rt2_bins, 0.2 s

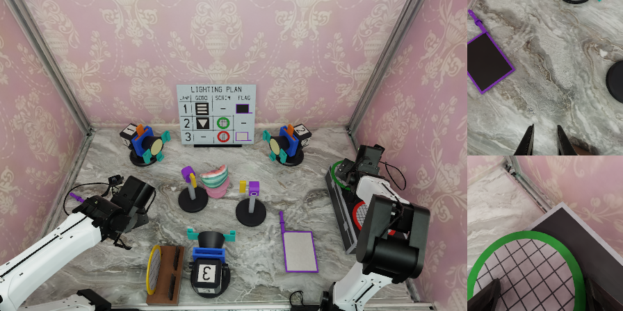R 412 -474 105, 58 -37 -72, -61 -79 -8, 87. L 251 249 139, 49 23 -84, 39 -92 -2, 22. Camera -127 -39 879, 63 -1 -77, -1 -100 1

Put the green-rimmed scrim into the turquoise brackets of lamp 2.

0 128 128 128 129 128 128 18 142 145 119 129 125 146 193
